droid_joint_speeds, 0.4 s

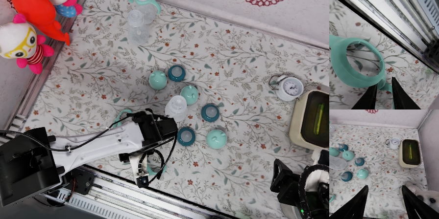R joints -5 46 52 -54 -7 -7, 236 -302 231, 69 6 -72, 9 -100 0, 71. L joints -50 106 65 -67 9 99, 138 108 39, -30 15 -94, -49 82 29, 31. Camera 156 7 762, 22 6 -97, 31 -95 1

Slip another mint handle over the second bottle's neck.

[0.00, 0.00, 0.00, 0.00, 0.00, 0.00, 0.23, 0.00, 0.00, -0.01, 0.01, 0.00, 0.00, 0.68]
